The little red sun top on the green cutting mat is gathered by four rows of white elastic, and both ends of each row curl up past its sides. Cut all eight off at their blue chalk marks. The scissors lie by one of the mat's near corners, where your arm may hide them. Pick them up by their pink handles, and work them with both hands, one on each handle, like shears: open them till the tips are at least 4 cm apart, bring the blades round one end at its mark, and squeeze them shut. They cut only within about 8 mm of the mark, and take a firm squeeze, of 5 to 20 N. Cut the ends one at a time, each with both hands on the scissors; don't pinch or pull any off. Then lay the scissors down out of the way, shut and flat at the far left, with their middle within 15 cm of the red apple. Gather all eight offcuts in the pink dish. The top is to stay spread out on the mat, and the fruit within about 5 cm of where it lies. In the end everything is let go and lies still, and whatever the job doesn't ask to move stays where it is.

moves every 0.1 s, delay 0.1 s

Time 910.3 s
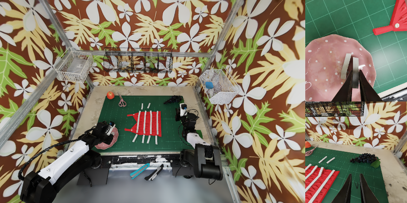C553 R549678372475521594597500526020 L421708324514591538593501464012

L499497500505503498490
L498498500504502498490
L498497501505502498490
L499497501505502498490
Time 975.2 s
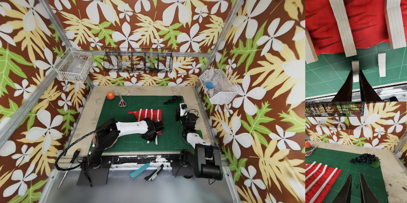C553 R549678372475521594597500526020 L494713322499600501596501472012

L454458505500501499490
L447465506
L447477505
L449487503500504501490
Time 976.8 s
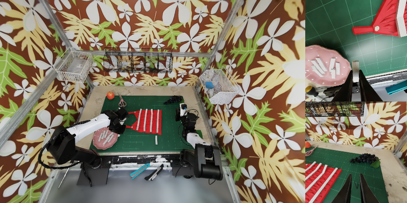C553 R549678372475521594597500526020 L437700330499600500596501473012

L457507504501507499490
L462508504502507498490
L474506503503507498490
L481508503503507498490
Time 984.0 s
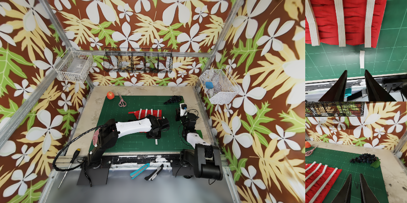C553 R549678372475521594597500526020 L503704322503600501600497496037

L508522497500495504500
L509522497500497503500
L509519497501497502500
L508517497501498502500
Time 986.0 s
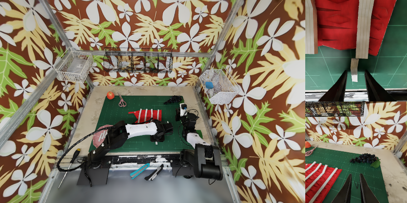C553 R549678372475521594597500526020 L509715320500600500600500502037

L498500501
hold
hold
hold
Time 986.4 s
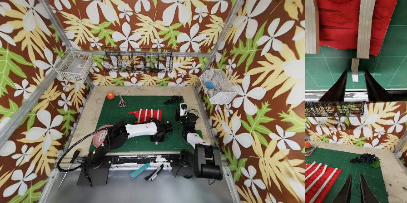C553 R549678372475521594597500526020 L509715320500600500600500502037

hold
L500500500500500500464
L500500500500500500464
L500500500500500500486
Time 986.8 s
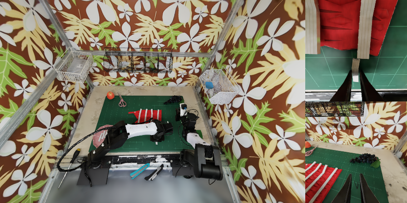C553 R549678372475521594597500526020 L509715321499600500600501502012

L500500500500500500490
L500500500500500500490
L500500500500500500490
L500489500
L500478500
L500470500
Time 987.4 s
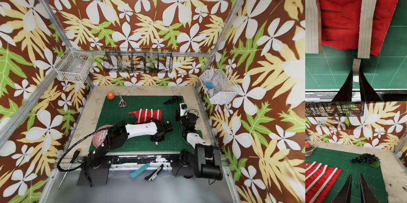C553 R549678372475521594597500526020 L509714321499600500600501502012

L500467500
L481463498500502500490
L464457497500505500490
L451460497500506499490
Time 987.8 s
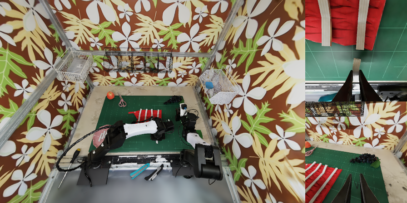C553 R549678372475521594597500526020 L507708320498600500600502501012

L450464499501507498490
L454474502501506497490
L456485503501507498490
L458490502502507497490
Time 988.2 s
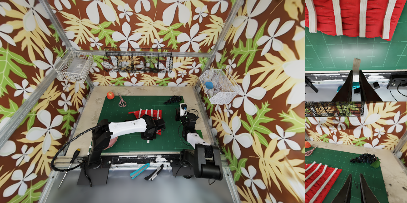C553 R549678372475521594597500526020 L489699318496600499600504496012

L460490502502507496490
L461488503503507495490
L462489504503508494490
L461491503502508495490
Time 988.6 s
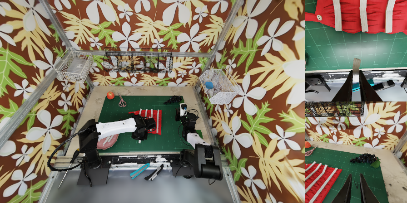C553 R549678372475521594597500526020 L476698318495600499600505491012

L460494503502508495490
L460495502502508496490
L460496501502508496490
L460497501502508496490
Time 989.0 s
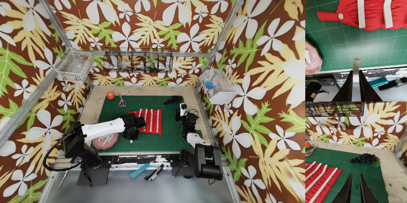C553 R549678372475521594597500526020 L460697318496600499599504486012

L459499501503509496490
L459500501503509496490
L459501501502509496490
L460502501502509497490
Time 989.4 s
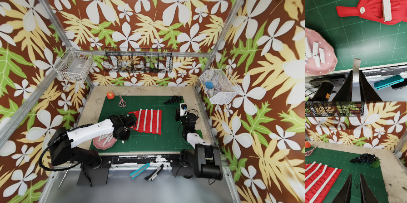C553 R549678372475521594597500526020 L445697317497600499598503481012

L460503500502510497490
L459505499502510498490
L458506498502511498490
L458507497501511498490
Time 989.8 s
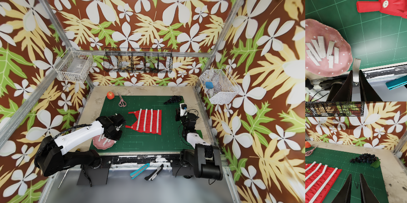C553 R549678372475521594597500526020 L433698318498600500598502478012

L458509497501512499490
L460511497501512499490
L464511496501512499490
L475509498502512498490
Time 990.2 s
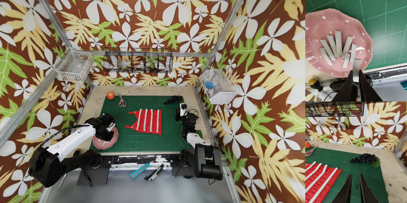C553 R549678372475521594597500526020 L417702317498600499597502474012

L482510500503511498490
L487512501503510498490
L488513502503509498490
L490511504504507498490
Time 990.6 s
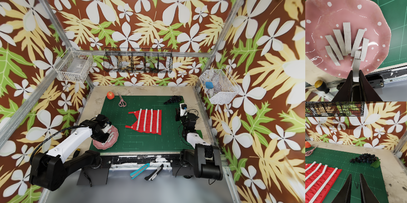C553 R549678372475521594597500526020 L411705315498600498595501468012

L493509505505506498490
L494508505505505498490
L495508505504505498490
L495508505504504498490
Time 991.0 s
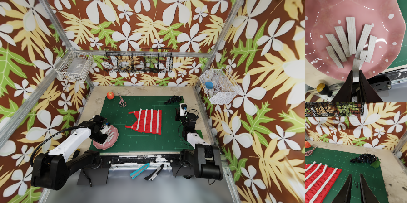C553 R549678372475521594597500526020 L408707315498600498593501465012

L495508505504504498490
L496507504504503498490
L498506503503503498490
L501504503503502498490
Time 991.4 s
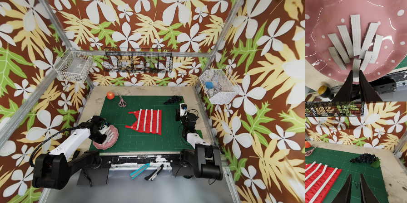C553 R549678372475521594597500526020 L406709316498600499593502463012

L502503503503502498490
L502503502503501498490
L502503502503501498490
L502502502502501498490
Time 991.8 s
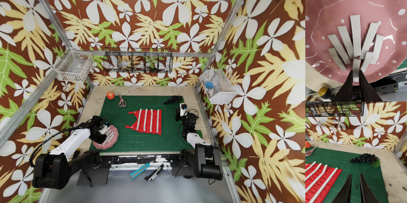C553 R549678372475521594597500526020 L406709316498600500592502462012

L502500503503500498490
L501499503
L502499501
hold
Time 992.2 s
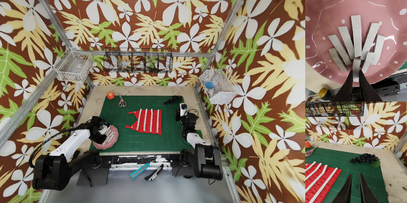C553 R549678372475521594597500526020 L406710316498600502592502462012

L502501499
hold
hold
hold
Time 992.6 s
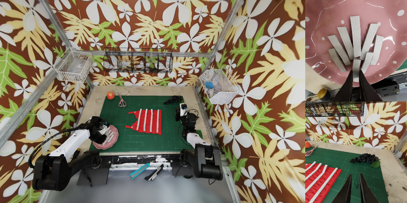C553 R549678372475521594597500526020 L406710316499600502592501462012

hold
L500500500499500500515
L500500500499500500515
L500500500499500501513
hold
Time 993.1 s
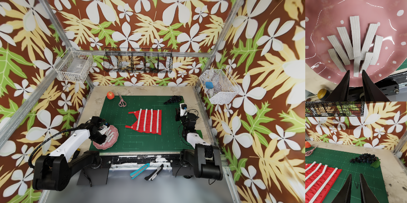C553 R549678372475521594597500526020 L406710316500600502592501462025

hold
hold
L499494501
L499488501
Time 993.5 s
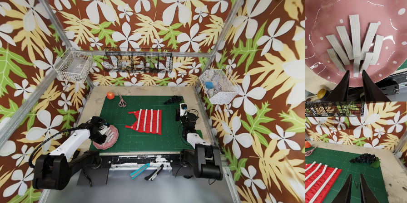C553 R549678372475521594597500526020 L406710316500600501592501462026

L499471502501500500517
L499455502501500500517
L499445500501500500523
L500444494499500500515
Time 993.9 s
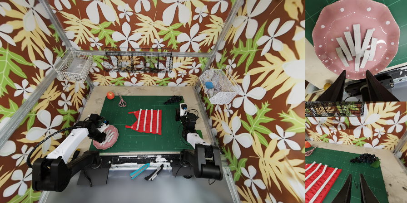C553 R549678372475521594597500526020 L406701319500600504592502462046

L500464488496500500508
L499483486495500500500
L499496486495500500500
L500498490496500500500
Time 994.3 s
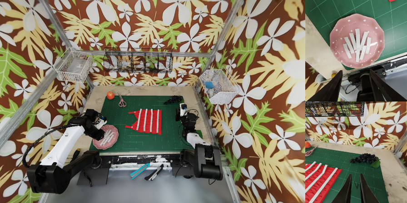C553 R549678372475521594597500526020 L406690319499600504592502462057

L500498494
L500497496
L500497498
L500498500
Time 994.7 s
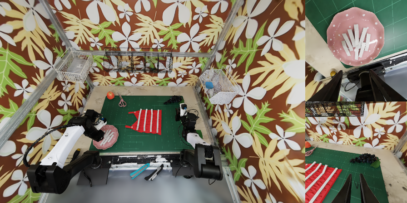C553 R549678372475521594597500526020 L406690316499600501592501462057

L500498501
L500498502
L500498502
hold
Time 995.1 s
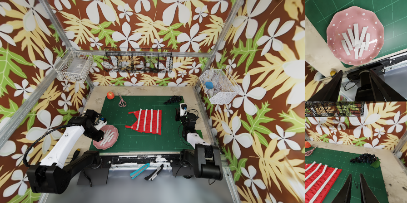C553 R549678372475521594597500526020 L406690316499600501592501462057

hold
hold
hold
hold
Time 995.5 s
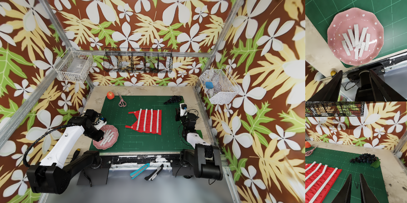C553 R549678372475521594597500526020 L406690317499600501592501462057

hold
hold
hold
hold
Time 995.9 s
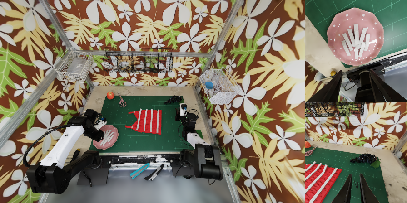C553 R549678372475521594597500526020 L406690317499600501592501462057

hold
hold
hold
hold
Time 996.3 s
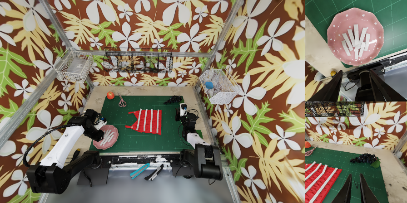C553 R549678372475521594597500526020 L406690317499600501592501462057

done
